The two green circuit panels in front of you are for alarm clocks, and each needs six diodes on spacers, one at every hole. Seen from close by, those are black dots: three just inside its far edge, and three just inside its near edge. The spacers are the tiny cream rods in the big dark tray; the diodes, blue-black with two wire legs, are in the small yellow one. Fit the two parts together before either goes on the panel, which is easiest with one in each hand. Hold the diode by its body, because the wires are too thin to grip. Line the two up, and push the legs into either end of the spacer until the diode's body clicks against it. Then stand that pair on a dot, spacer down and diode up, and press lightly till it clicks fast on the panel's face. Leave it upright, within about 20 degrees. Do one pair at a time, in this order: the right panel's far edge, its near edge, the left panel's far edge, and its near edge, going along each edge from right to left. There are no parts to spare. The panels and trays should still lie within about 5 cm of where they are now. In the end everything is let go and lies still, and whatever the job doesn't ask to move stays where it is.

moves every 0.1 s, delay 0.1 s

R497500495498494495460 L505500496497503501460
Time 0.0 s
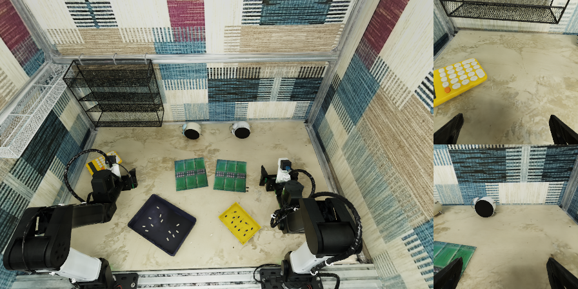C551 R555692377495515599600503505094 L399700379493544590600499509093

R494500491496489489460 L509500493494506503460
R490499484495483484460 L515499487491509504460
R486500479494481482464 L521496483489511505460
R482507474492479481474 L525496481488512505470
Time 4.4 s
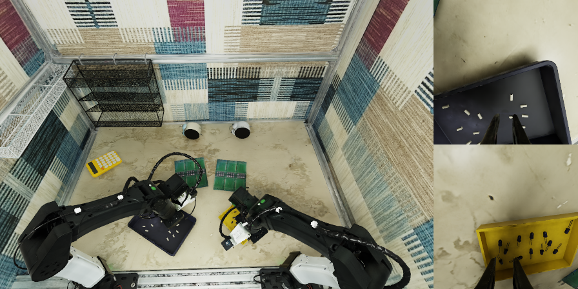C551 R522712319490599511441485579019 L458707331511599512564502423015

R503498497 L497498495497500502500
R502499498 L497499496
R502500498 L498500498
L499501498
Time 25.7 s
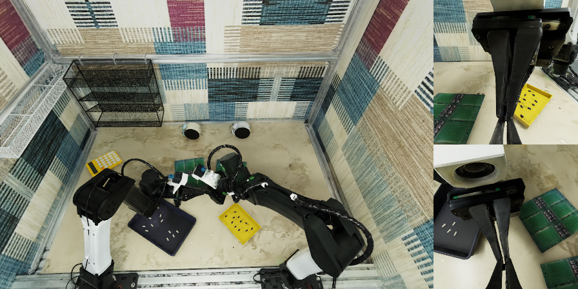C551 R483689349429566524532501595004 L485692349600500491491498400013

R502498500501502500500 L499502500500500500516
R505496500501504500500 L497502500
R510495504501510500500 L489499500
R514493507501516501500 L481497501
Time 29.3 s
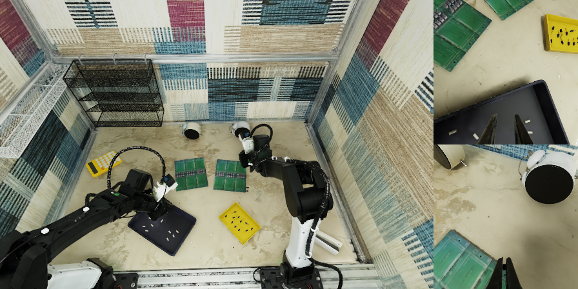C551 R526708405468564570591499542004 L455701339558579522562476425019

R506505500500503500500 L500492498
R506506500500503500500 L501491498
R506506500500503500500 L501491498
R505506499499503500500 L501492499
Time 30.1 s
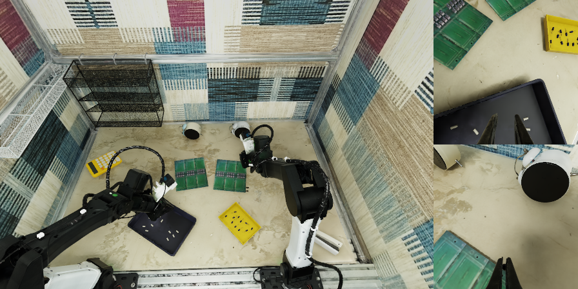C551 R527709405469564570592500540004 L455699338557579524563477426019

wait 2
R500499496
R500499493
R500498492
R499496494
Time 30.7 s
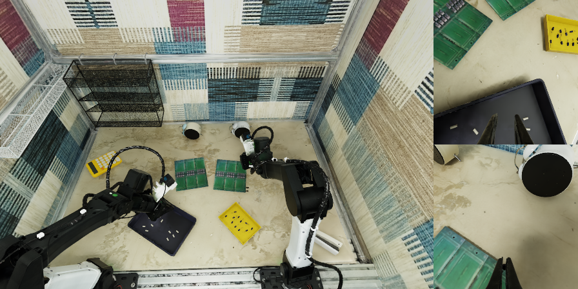C551 R527711404470566569592500540004 L455699338557579524563477426019

R497494497
R496493497502500500500
R496492498
R497490500
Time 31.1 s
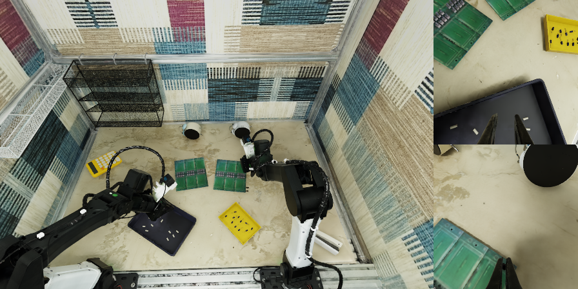C551 R528713402471567568592501539004 L455699338557579524563477426019

R496489500503499500500
R496489501503499500500
R496489501503499500500
R496489501503499501500
R496489500503499501500
R496489500503499501500
R497490501
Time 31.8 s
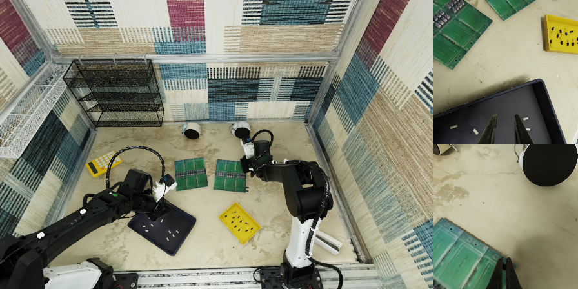C551 R528713401471566569592500539004 L455699338557579524563477426019

R499494502
hold
hold
hold
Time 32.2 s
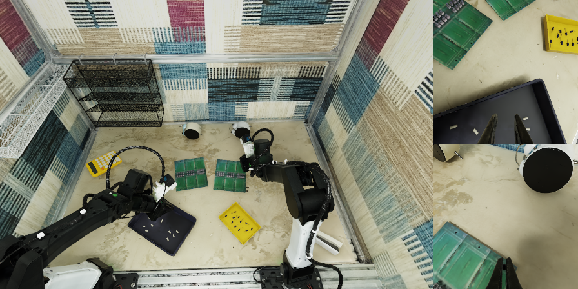C551 R527711402470565570592500539004 L455699338557579524563477426019

R501506499498500499500
R502510498497500499500
R502514498496500499500
R502515498496500499500
R502517498496500499500
R502520498495500498500
R501523497495500498500
R501524497494500498500
R502524497495500498500
R502520498495500499500
R502517498496500499500
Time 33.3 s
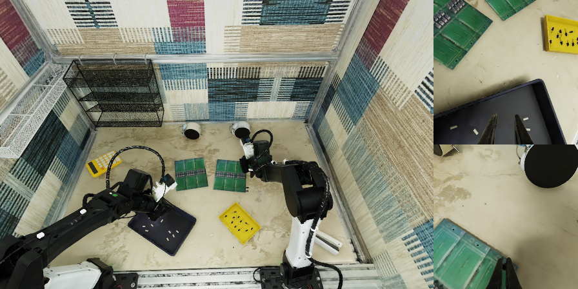C551 R527713401471566569592500539004 L455699338557579524563477426019

R501516498496500499500
R501515498496500499500
R501515498496500499500
R502515498496500499500
R501513499497500499500
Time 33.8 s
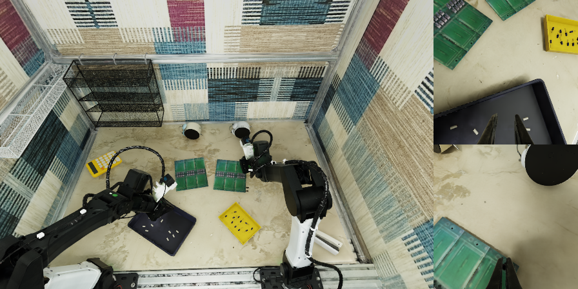C551 R528715401471568568592500539004 L455699338557579524563477426019

R501508499
R500505499
hold
hold
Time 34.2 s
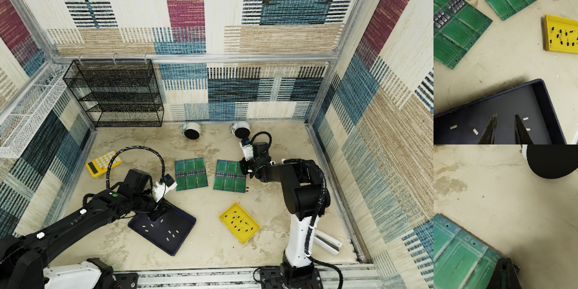C551 R528717401471568567592500539004 L455699338557579524563477426019

R501503499
R501506497498500499500
R501505498
R500505497
R500505498
R500505497
R501505497
R501505497
R501505497
R500505497
R500505497
R501505497
R501504497
R501504497
R500504497
R501504497
R500504497
R501504497
R500504497
R501504497
R501504497
R501504497
R500504497
R500504497
R501504497
R501504497
R500503498
R500501499499500500514 L499501500499499502500
R500499501500500500513 L497502499497497504500
R500493503502500500508 L495503498496496506500
R499486505504500501500 L494504498495495507500
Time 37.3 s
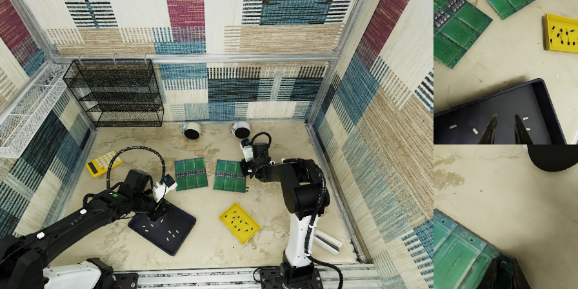C551 R528719400472570565592500539016 L454700337555580523564477427019

R499475507507500502500 L493503499495494508500
R498464509510500502500 L493502501496494508500
R497463501505506503500 L492503501496493508500
R496463493500512505500 L491504500495493508500
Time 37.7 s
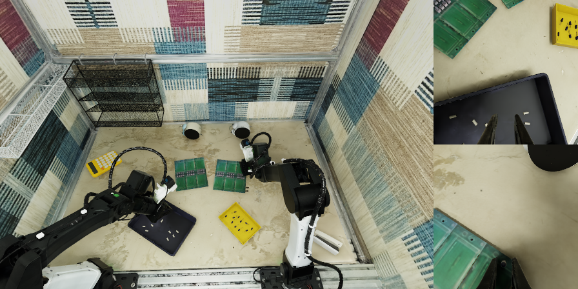C551 R528719399472572564592501539016 L453701336549584523568479430019

R495461484497518506500 L491505500495493509500
R493459479496521507500 L492504500495493509500
R494457478496524508500 L492504500495494509500
R496457478497525508500 L491504499495493509500
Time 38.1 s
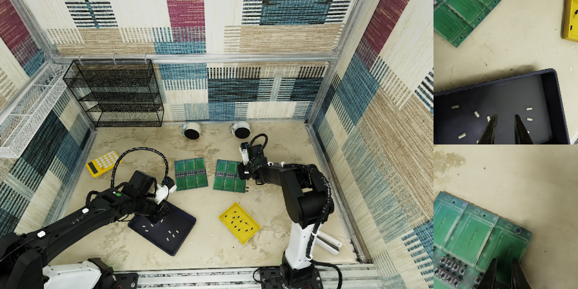C551 R526717388481582555597506524016 L451703335542588521573481435019

R497460478497526508500 L491504499494493509500
R497463476496526508500 L491504499494493509500
R496467475496527508500 L491503499495493509500
R496468476496527508500 L490504499495494509500
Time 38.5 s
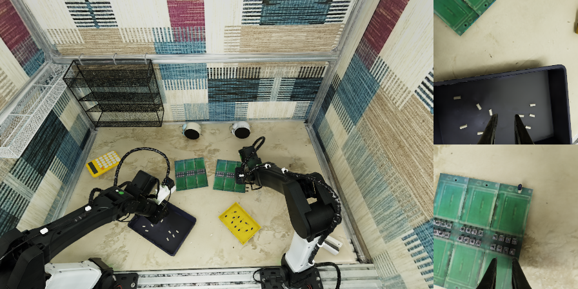C551 R525714376490588546600509504016 L449704335536591520577483439019

R494469478497527509500 L490504498495494509500
R493469479497527509500 L490504499495493509500
R491470481498527509500 L491504498495493509500
R489472482499527510500 L491503498495493509500
